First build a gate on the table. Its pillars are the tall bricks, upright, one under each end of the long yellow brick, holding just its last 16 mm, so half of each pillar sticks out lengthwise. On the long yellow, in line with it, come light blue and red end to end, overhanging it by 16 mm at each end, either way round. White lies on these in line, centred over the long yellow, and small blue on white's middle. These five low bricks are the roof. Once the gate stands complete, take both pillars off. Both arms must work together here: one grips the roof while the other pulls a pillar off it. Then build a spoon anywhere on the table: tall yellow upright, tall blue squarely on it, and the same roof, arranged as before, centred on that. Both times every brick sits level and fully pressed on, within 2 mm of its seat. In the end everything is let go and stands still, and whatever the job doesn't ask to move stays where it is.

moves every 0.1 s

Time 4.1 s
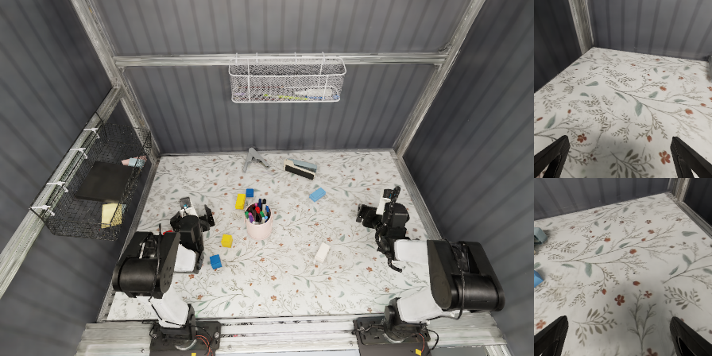C551 R594708380508550586598514483092 L425705379472529592596500529092

R498494501499497499500 L509494500497500499495
R495489503497494498500 L518489500494500499495
R491488506495487496500 L532488501490503498493
R488486510495481495500 L539490502487505497495
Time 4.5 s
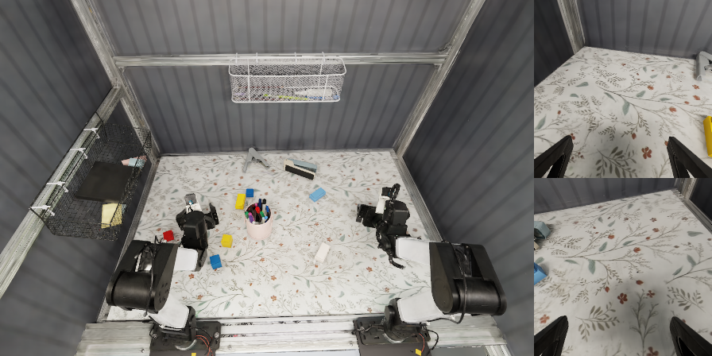C551 R593706381504553585599512488092 L433701380477533591597499525085

R490491507495484496500 L526503498487503498500
R486497504493481495495 L515511495487507500500
R483500504492479494495 L509513494489513501500
R483499507491476493495 L513505497491520501500
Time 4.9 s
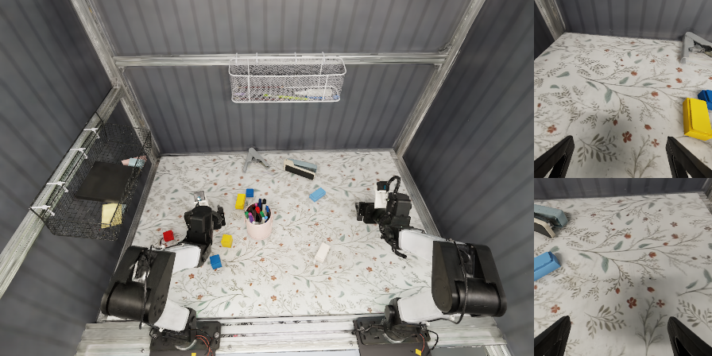C551 R589704383492558581600507505088 L439704379485545588599501516084

R482500508490474493500 L517497500494525501500
R481505505488473493500 L520495501495528501500
R480507503488472493500 L523494501496529500500
R479508501488472493500 L523493500496530500494
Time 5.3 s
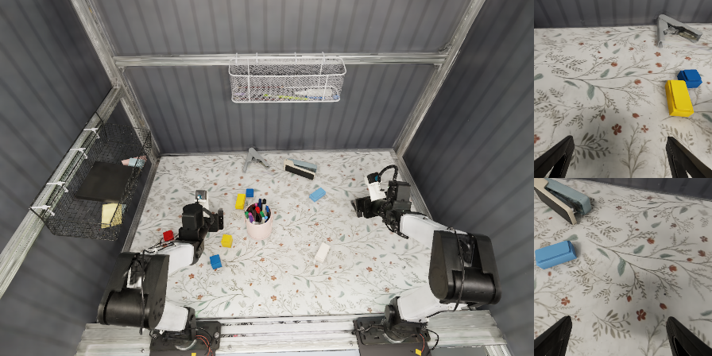C551 R585704388478566572596501528086 L442705379505551586600501494082

R480507500488472493500 L523492498496531500494
R480506500488472493500 L521491495497532501500
R479506499488472494500 L520492493498532502500
R479506498488472494494 L519493489498532502500
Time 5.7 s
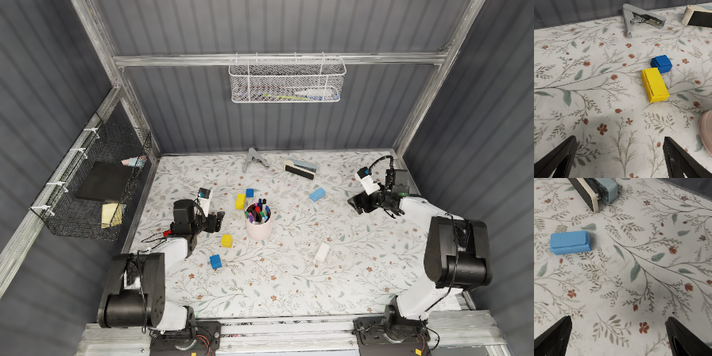C551 R582704391468574559586497550085 L446705378527556579595500468078

R478507496487472494494 L518493487497532503500
R476507495487471494500 L516494485497532503500
R474507494487470494500 L515496483497532503500
R475507493487470494500 L514500480496532502494
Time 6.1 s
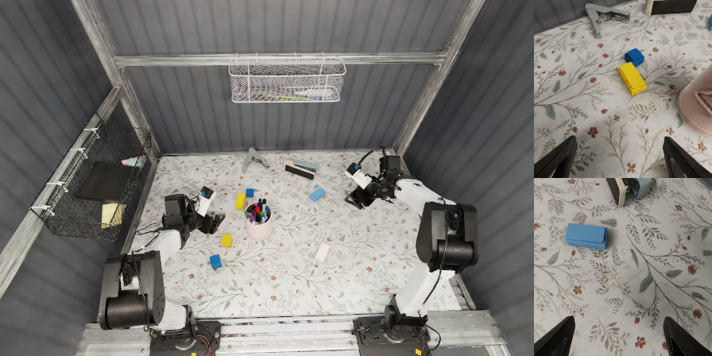C551 R577704395462581544571495571080 L448703375545559568583502444077

R476507491487471494500 L514503477495532502494
R477506491488471493500 L513503476494532502500
R477506489488472492500 L513501475494532501500
R478506490489472491494 L512500475495532501500
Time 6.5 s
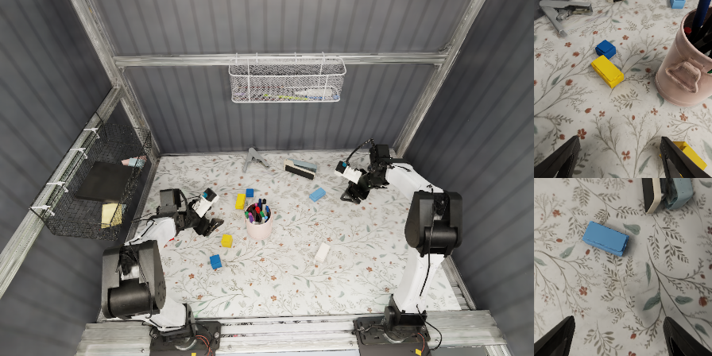C551 R571704398459587528549495587079 L449703371558564550564502423073

R480507489490472490494 L512501472495532501500
R483508489490473489500 L512501471495531501500
R485508489490473488500 L511500470495531501500
R486508490490473488500 L510499470496531501494
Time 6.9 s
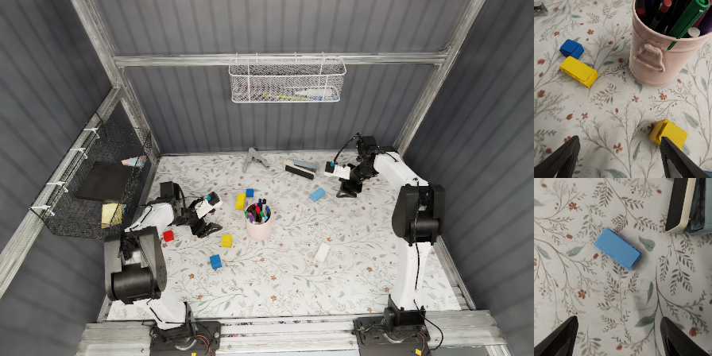C551 R566703402463591517525493596075 L451704367566569531540503408072

R486508489490473487500 L509498470496530501494
R487508487490473487500 L509498469496530501500
R487508486490473487500 L509498469495529501500
R488507486494474487494 L508498470495528502500
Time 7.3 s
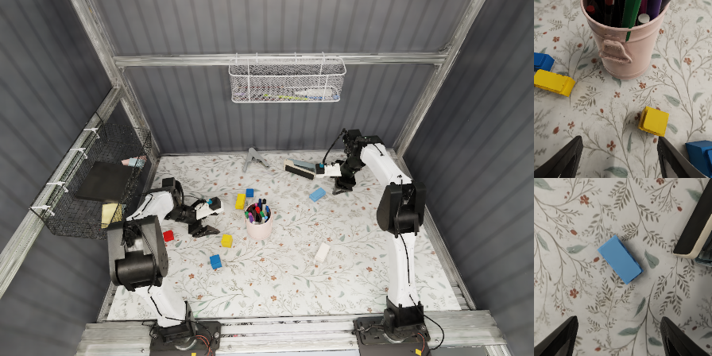C551 R560704405471595508500491600073 L451703363568572513514505401068

R489508486497474488494 L507499470494528503500
R489507487499474488495 L508499472494524502500
R489506493502474489500 L507499474493520501500
R489507497504475489500 L505499477493514500500
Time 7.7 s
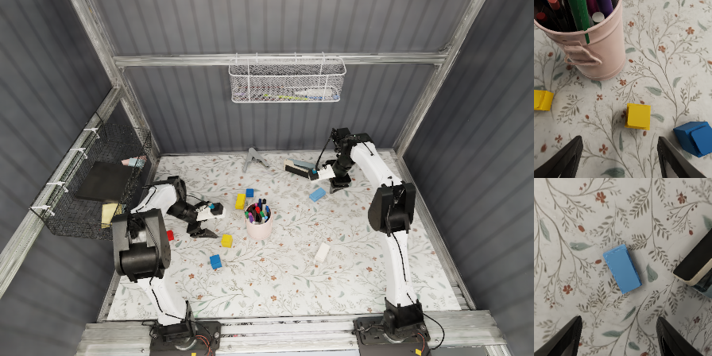C551 R556704405480598508475487596068 L452704359567575498493505400068

R489508496503476490500 L504498481494510500500
R492508497502481492500 L504497484494507499500
R493507498502484493500 L505497487494504499500
R494507499502485493500 L505497489494503499500
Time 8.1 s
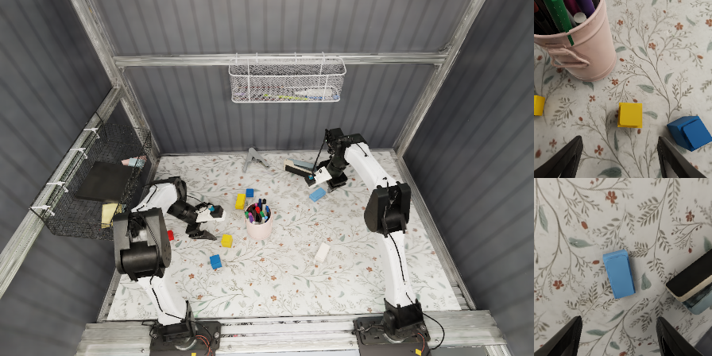C551 R553704406485598511458484589068 L452704357565575495487504401068

R493507499502485493500 L505497490494502498500
R494507497500488494500 L505497490494502498500
R494507497500489495500 L504497491495502498500
R494507498500489495500 L503498493496501499500
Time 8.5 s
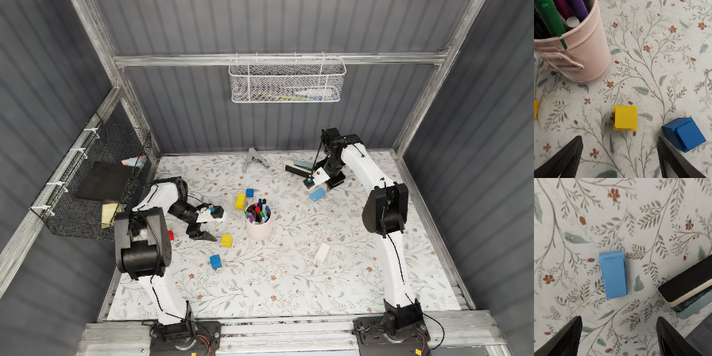C551 R552704408488598514448481583068 L453704355566575491485501401068

R495507497500490495500 L502498495497500499500
R495507496499492496500 L501499498
R497508495498494497500
R499508493496496497500
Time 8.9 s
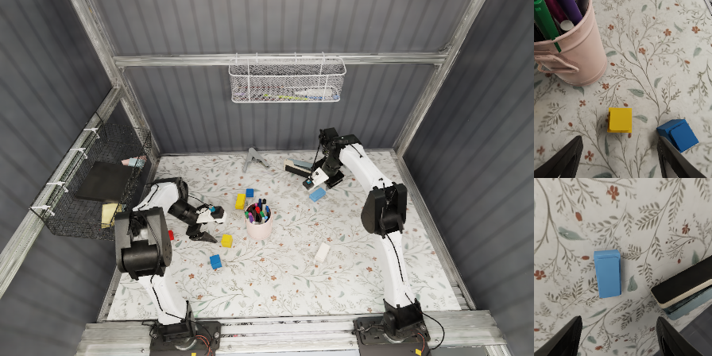C551 R550703409488598517442480579068 L453703354566574489485499401068

R499508492496497497500
R499508491495498498500
R499507492496498498500
R499506493496499499500
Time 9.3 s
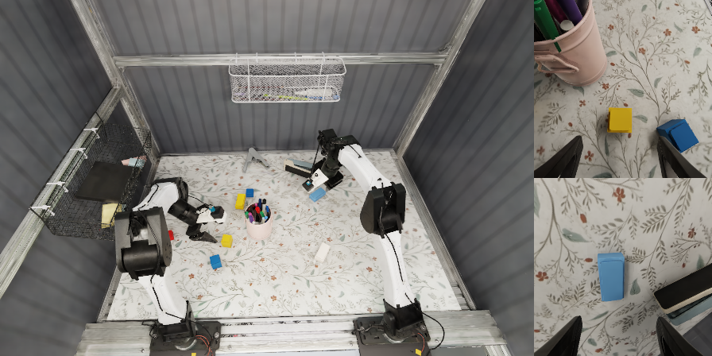C551 R550705408490598514440482578068 L453703354566574489485499401068

R500503495
R501501497
hold
hold
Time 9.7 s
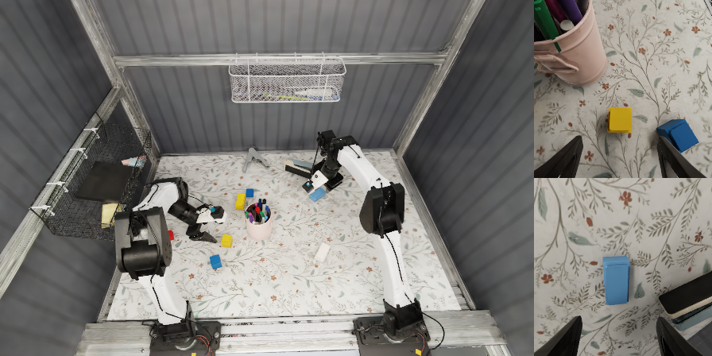C551 R550706407490599512440484579068 L453703354566574489485499401068

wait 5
L506508500500501500500
L511517500
L514526498500502500494
L513529496499502500494
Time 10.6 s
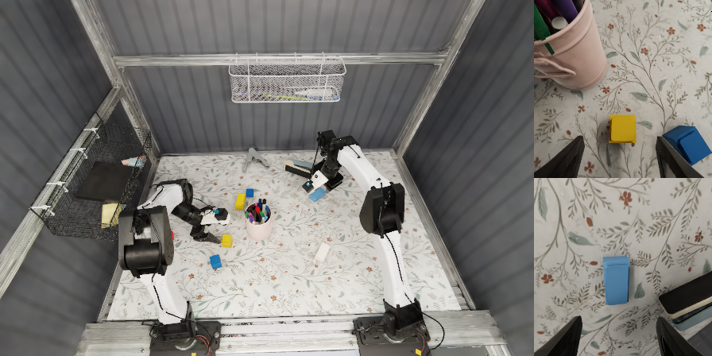C551 R550706407490599512440484579068 L457708354566574488483499401064

L509526498
L506521500501500500494
L505518499501500500495
L504516498
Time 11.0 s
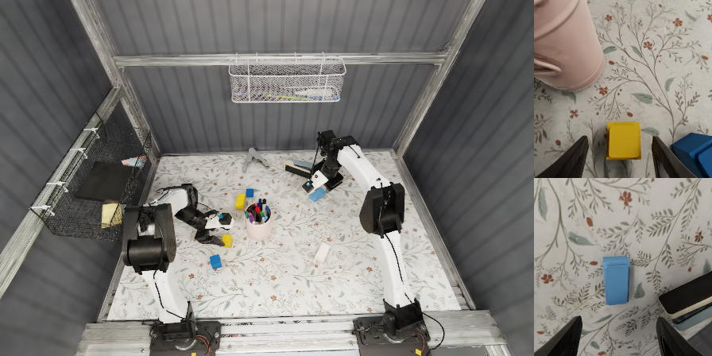C551 R550706407490599512440484579068 L458714355566574488483500402057

L504515497
L503514497
L503513496
L503512496
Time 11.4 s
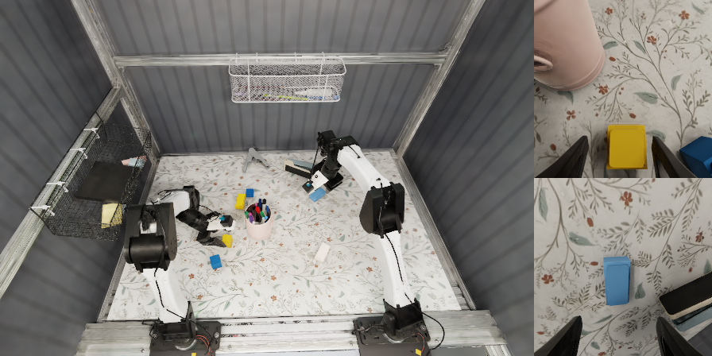C551 R550706407490599512440484579068 L459717355566574489483501402057

R499498501 L503511495
R499498501 L503509495
R500498501 L502506495
R500498501 L502505495
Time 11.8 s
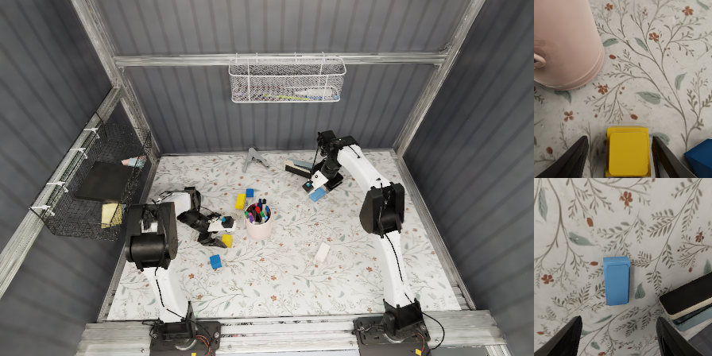C551 R550706407490599512440484579068 L459719355566575489483501402057

R499498501 L502504494
R499498501 L502504494
L502504493
L501503495
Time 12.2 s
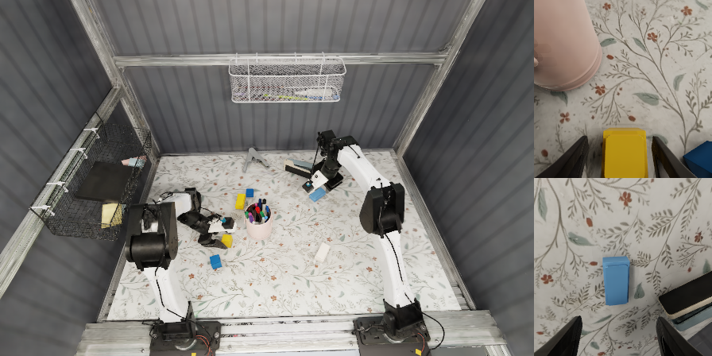C551 R550706407490599513440484578068 L460719354566574489483500402057

L500501497
hold
hold
hold
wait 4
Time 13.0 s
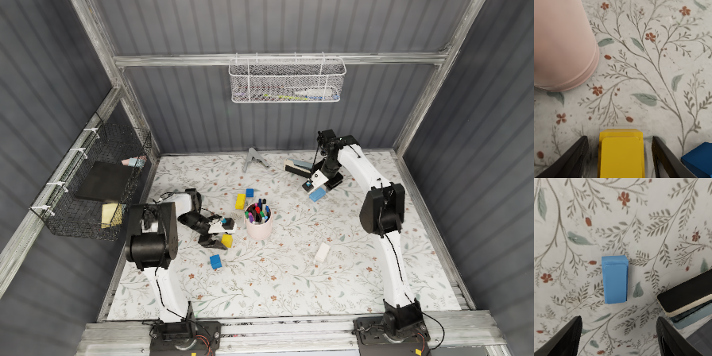C551 R550705407490599513440484578067 L460720354566574488483500402057

L500500500500500500460
L500500500500500500460
L500500500500500500480
L500500500500500500488
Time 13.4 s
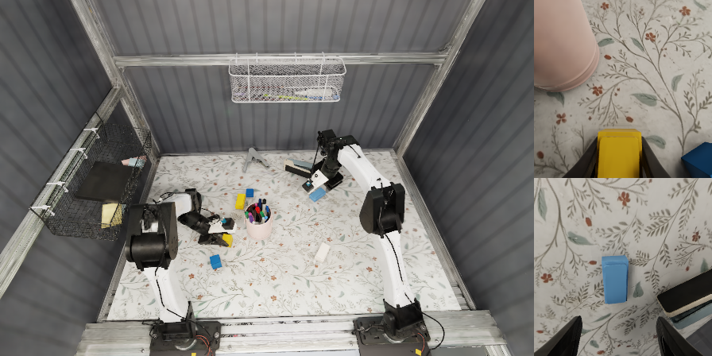C551 R550705407490599513440484578067 L460720354566574488483500402031

L500500500500500500488
L500500500500500500488
L495486501
L491472502
L501469492500499500490
L513470482502498501490
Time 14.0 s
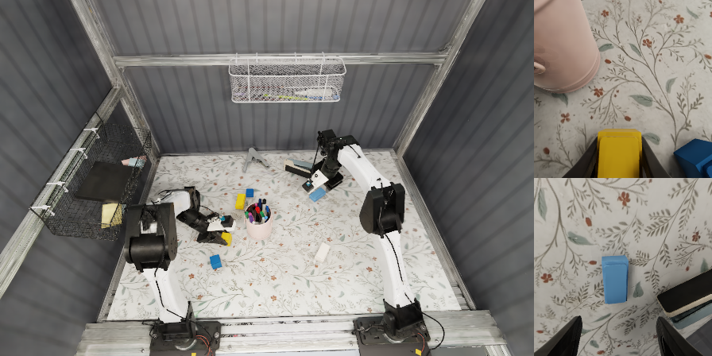C551 R550705407490599513440484578067 L460715353566574487483498401031

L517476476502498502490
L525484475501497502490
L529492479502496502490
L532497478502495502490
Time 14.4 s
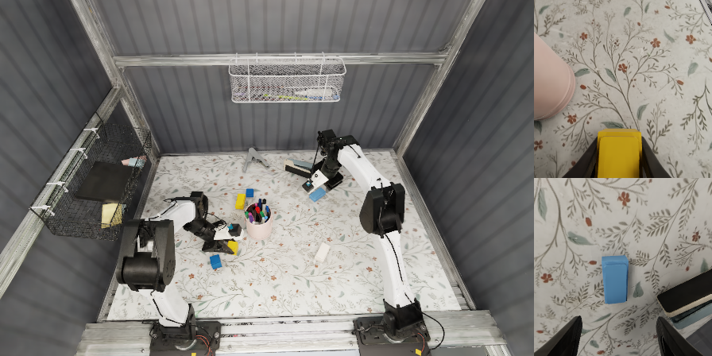C551 R550705407490599513440484578067 L468712341564575486483496402031

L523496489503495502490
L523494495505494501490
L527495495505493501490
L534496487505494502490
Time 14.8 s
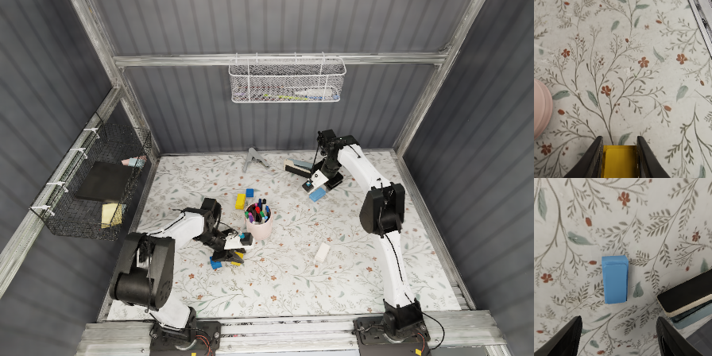C551 R550705407490599513440484578067 L477712334564576486485495401025

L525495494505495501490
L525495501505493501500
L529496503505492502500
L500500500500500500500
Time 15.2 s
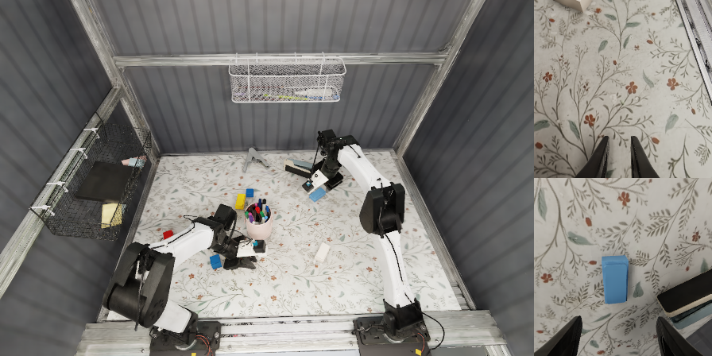C551 R550705407490599513440484578067 L486712328563576486485494401019

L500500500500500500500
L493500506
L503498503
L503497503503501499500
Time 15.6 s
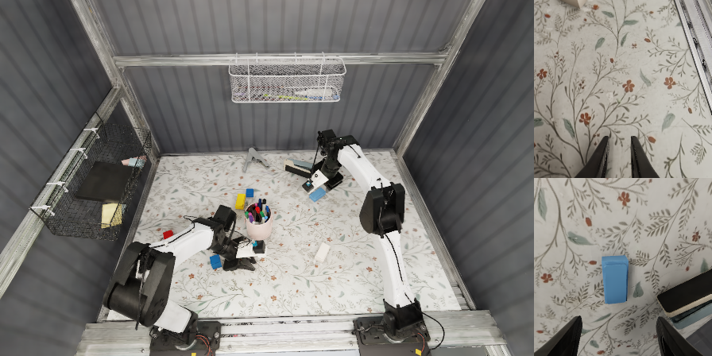C551 R550705407490599513440484578067 L484713328563576485487492401019

L502497504
L502497504
L497486506504501500507
L491475508505501501507
L479470516506501502519
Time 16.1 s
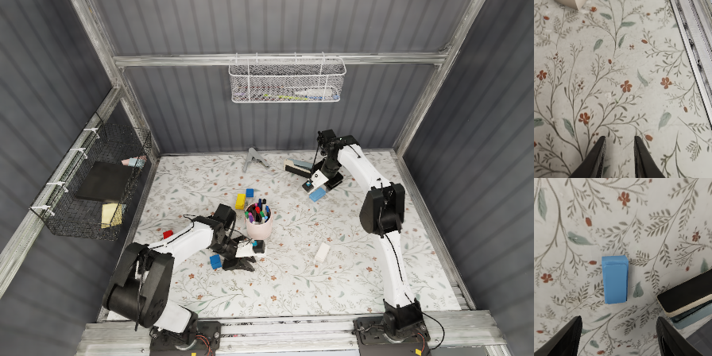C551 R550705407490599513440484578067 L484710328563576485486492401028

L469471523507500503515
L464479522506501504508
L461489518505502505513
L461496517504504506513
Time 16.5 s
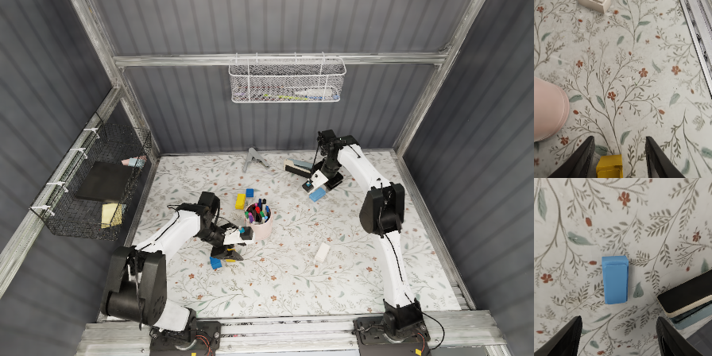C551 R550705407490599513440484578067 L474703337563577491489498401049

L462500516503504506507
L472500512503504506500
L476500510503504505509
L478499509503503505509
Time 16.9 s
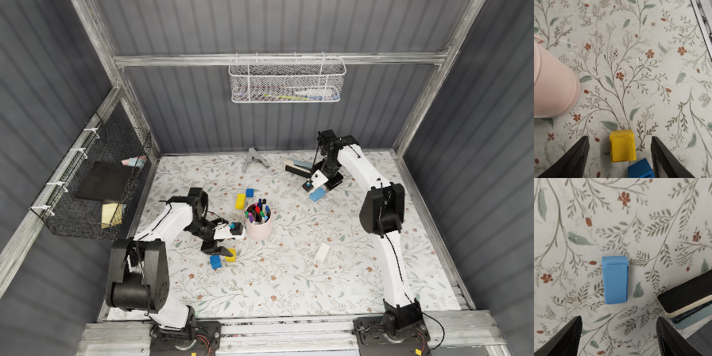C551 R550705407490599513440484578067 L467703341562578492487500401058

L478499510502502505505
L479500509502502505500
L482500507502502505500
L484500505501502504500
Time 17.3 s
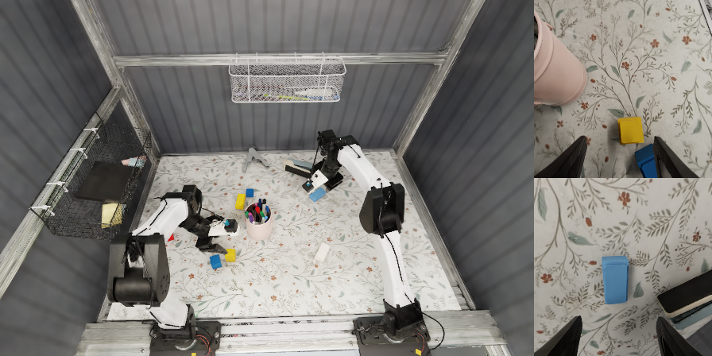C551 R550705407490599513440484578067 L462703343560579493486501401060

L485500505501501504500
L486499506501501504500
L485500506501501504500
L486500506501501504500
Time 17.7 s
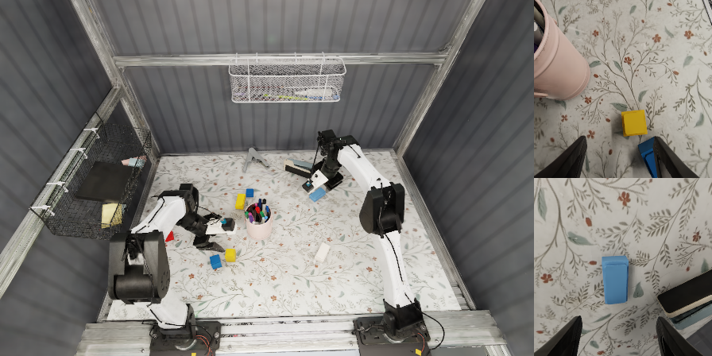C551 R550705407490599513440484578067 L460702345560580493486502401060

L488500504500501504500
L491500502500501504500
L492500501500501504500
L492500501500500504500
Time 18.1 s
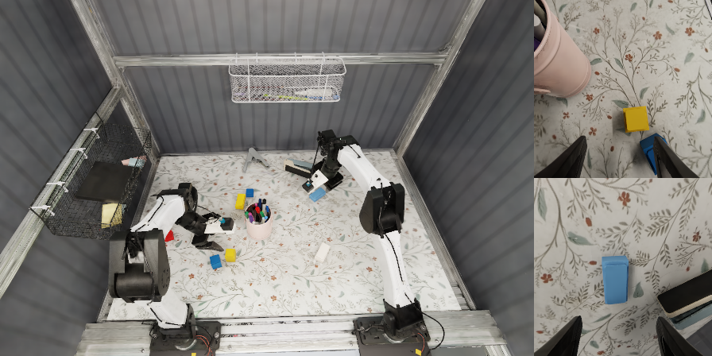C551 R550705407490599513440484578067 L459702346559580493485502401060

L493500501500500503500
L494500501
L495500500
L498500500
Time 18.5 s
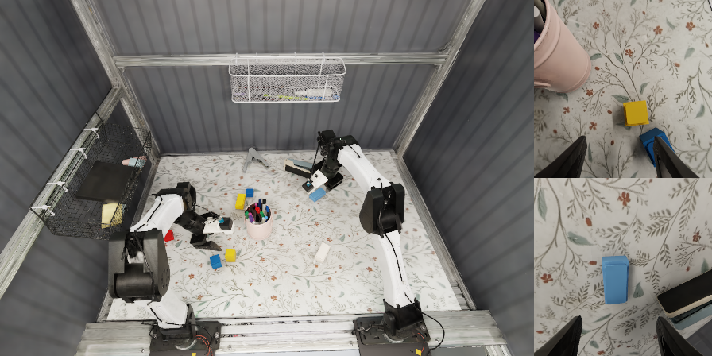C551 R550705407490599513440484578067 L458702346558581493485502401060

hold
hold
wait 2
L503501498500499504500
L506502495500497507500
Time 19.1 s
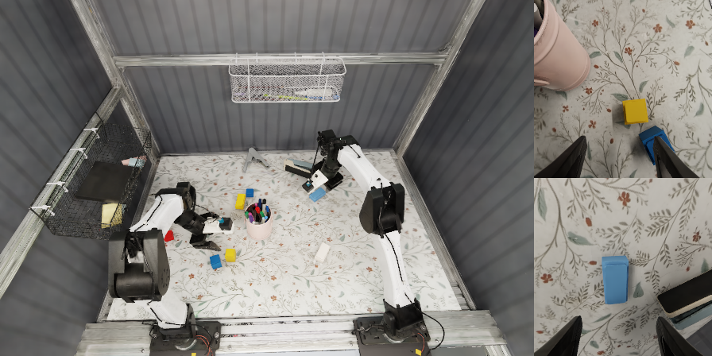C551 R550705407490599513440484578067 L457703346556582493485501401060

L510503492501494513500
L514502488502492517500
L513504489503490519500
L509508493503489519500
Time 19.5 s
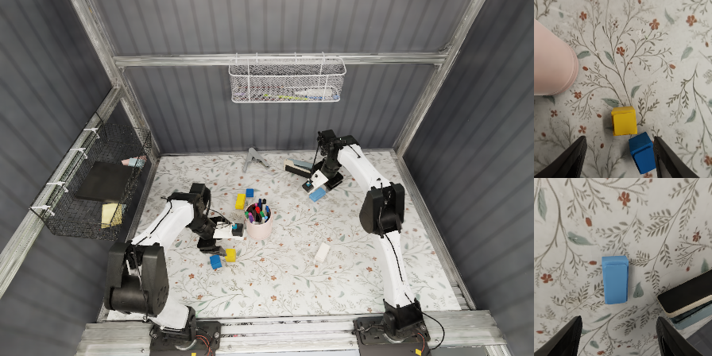C551 R550705407490599513440484578067 L463703341543590494487499401060

L504521498503489514500
L501528502503491508500
L499525504503493504500
L501520508504496502496
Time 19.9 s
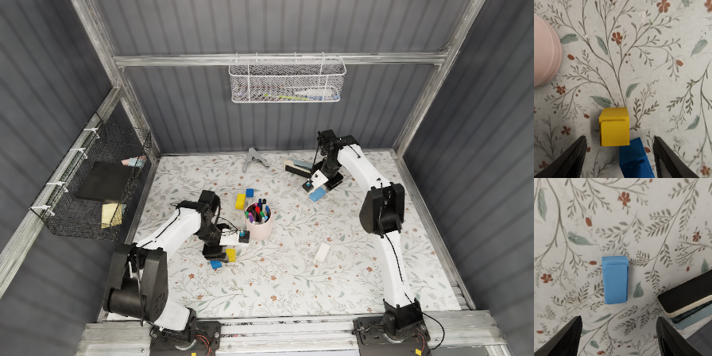C551 R550705407490599513440484578067 L463710339535594496494497400060

L503518509504498500500
L503520506503499500500
L503518503503499500500
L503515503503499500500
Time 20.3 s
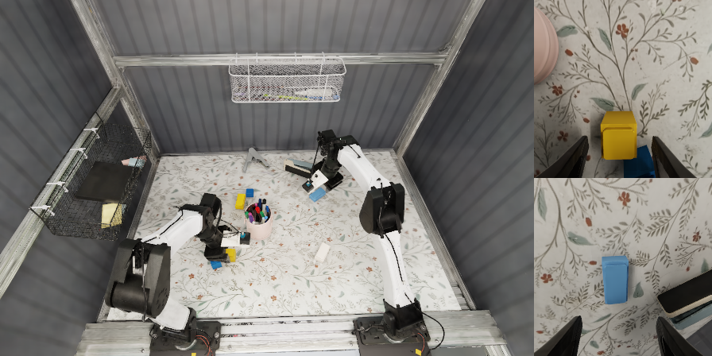C551 R550705407490599513440484578067 L463715340534594497495498400057

L504510504503499500500
L504510504
L504511502
L503513501
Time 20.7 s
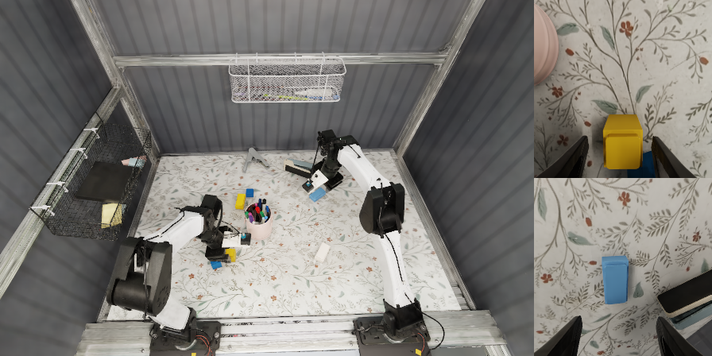C551 R550705407490599513440484578067 L463717341534594498495499400057

L503512500
L503509501
L503506501
L503505501
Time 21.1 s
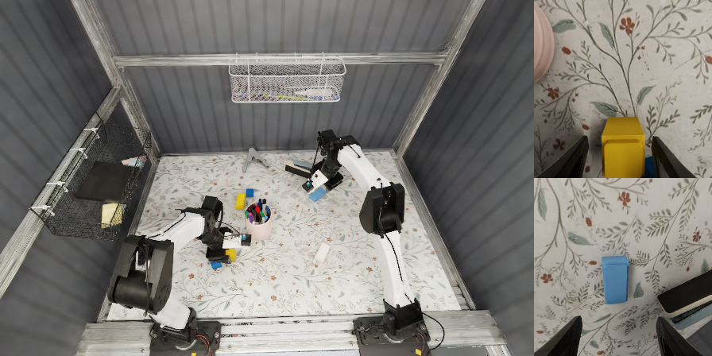C551 R550705407490599513440484578067 L463719341534594498495500400057

L502505500
L502505499
L502503499
L501502500
